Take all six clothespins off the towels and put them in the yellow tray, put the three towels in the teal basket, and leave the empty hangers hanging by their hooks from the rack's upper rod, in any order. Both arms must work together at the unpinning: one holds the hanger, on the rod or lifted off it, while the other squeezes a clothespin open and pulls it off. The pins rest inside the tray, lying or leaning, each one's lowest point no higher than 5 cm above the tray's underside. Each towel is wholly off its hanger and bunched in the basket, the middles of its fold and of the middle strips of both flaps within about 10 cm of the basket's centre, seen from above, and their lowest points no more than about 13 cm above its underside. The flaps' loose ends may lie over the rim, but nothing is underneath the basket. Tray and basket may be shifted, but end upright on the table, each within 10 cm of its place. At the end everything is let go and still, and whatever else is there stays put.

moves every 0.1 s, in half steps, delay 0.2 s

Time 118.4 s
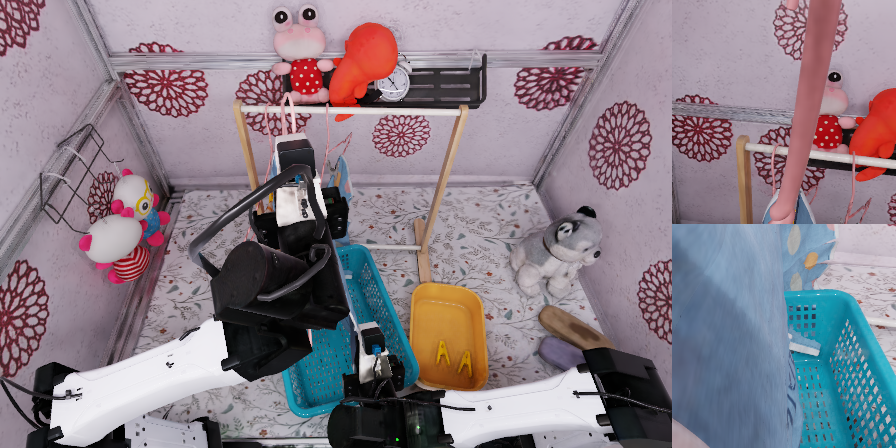C550 R510674328479526594598502521005 L484583346477489597597502523004

R544614494481498458496 L487472498510506492497
R544606494482496460496 L489474497508506493497
R545602491482496460496 L489474497508506493497
R539584492483496466495 L497488495504504495497
R529568491483496473496 L519502501
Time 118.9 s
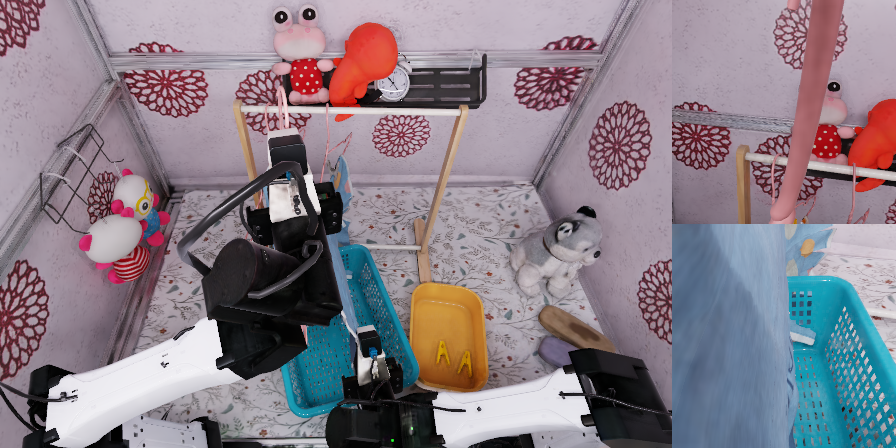C550 R511680328481528594598498520005 L482580346478487597597499522005

R525546495489498481496 L541530507493502513497
R519520501498502492496 L552556515483496523497
R516506505504504495496 L545558516480492522497
R507496505506504499496 L525550509481492520497
R503492505507504501496 L505534504486492512497
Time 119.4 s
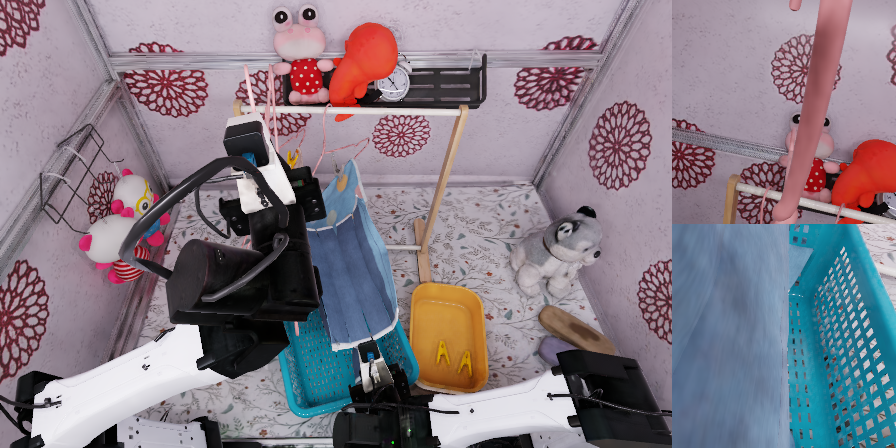C550 R515690326483541590596486525005 L480573345481480596598489517004

R503490505506502503496 L491520500489492506497
R501488506506502503496 L487510498493494499497
R500488504506502503496 L489502497
R497488504 L492498498
R496490502 L492494498502500495497
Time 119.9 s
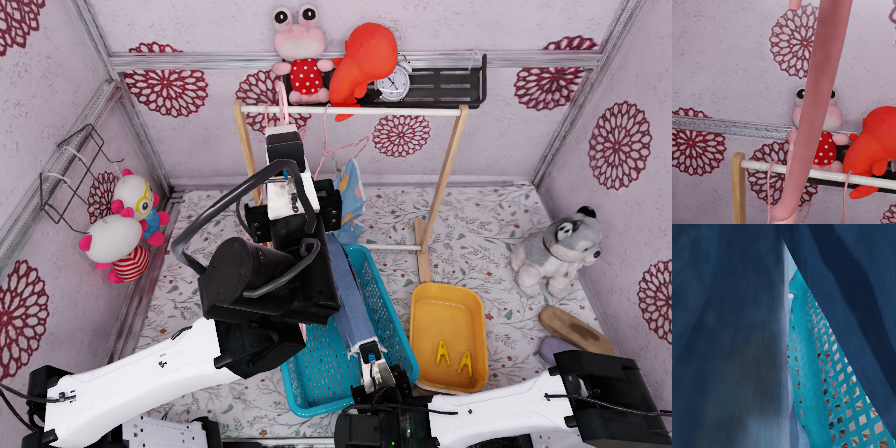C550 R516691327484540590596485524005 L483579346479485597598500521004

R498492501 L494492497503502494497
R497494499 L494490497503502494497
L496492497
L500494500
L503496501
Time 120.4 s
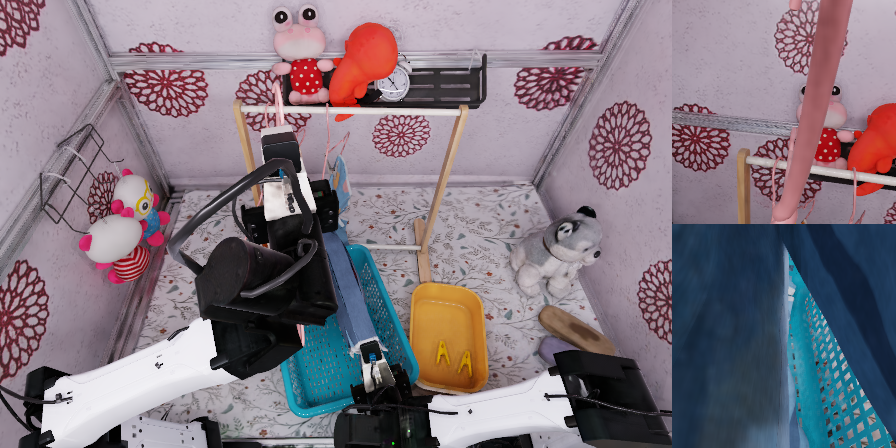C550 R516690327484538591596486522005 L482579346478486597598499522004

L503496501
L503496501
L503496501
L503496501
hold
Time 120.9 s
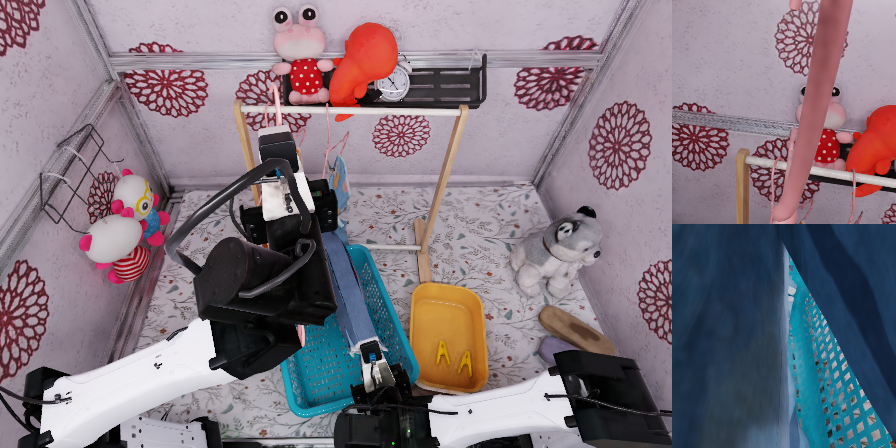C550 R516690327484538591596486522005 L482579346478486597598497521004

hold
hold
hold
hold
R489500497499500498496 L524520510496506502497
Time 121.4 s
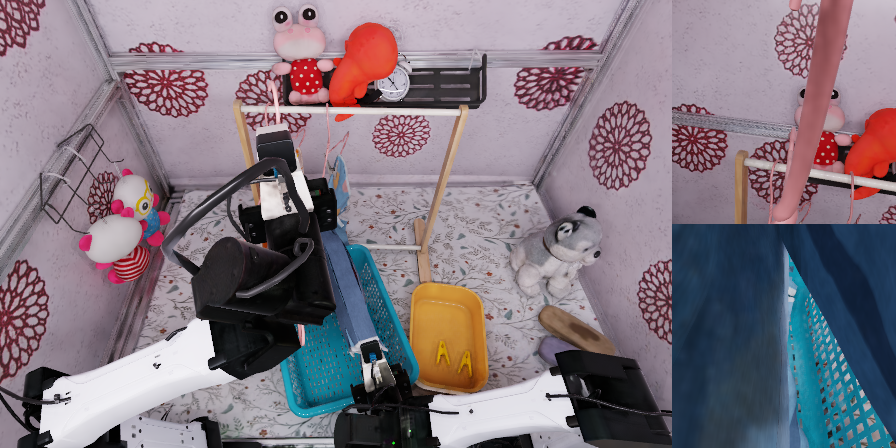C550 R516690327484538591596486523005 L482579346479486597598496521004

R478502494 L546540518494510501497
R472504490500500496496 L566558525490516503497
R479516491498500492496 L560556522489512506497
R482522487499500489496 L563562522487514505497
R482522487499502489496 L561562523488514502497
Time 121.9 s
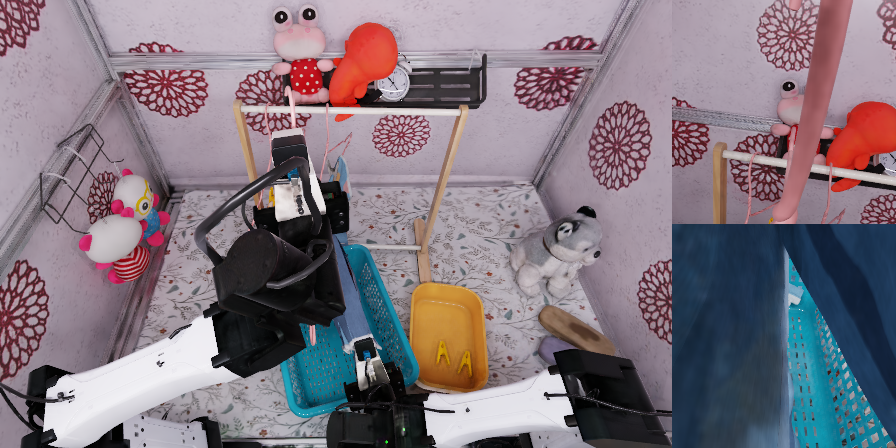C550 R512687327483538591597488523005 L488582347484487598599496516004

R474520487500502491496 L565566526487516501497
R483520489500502491496 L550556520489512501497
R485520490500502491496 L548558521488512500497
R484520488500502491496 L548556524487512498497
R476520486500502491496 L554562527487512498497
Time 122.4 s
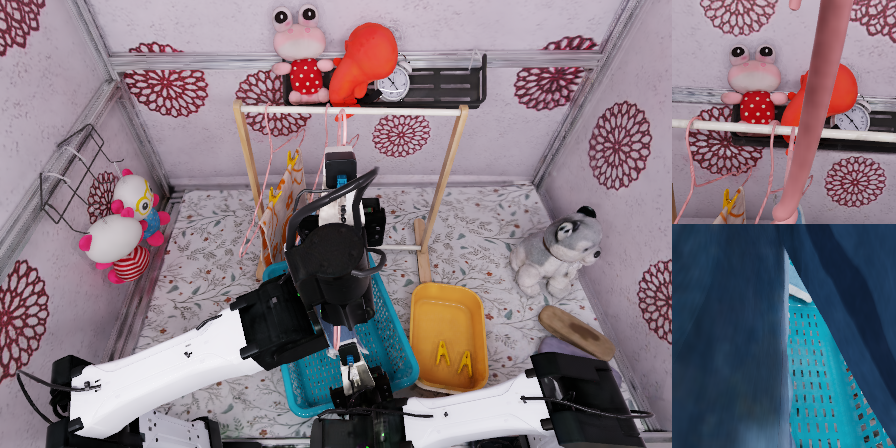C550 R507688325485539591596485523005 L501593351496494600600499504004

R484522488500502491496 L542550522490508499497
R485522490501502490496 L543554524490508499497
R485524490501502490496 L543552529489508497497
R477522488501502490496 L551558534489510497497
R484522488501500490496 L540548526492506498497
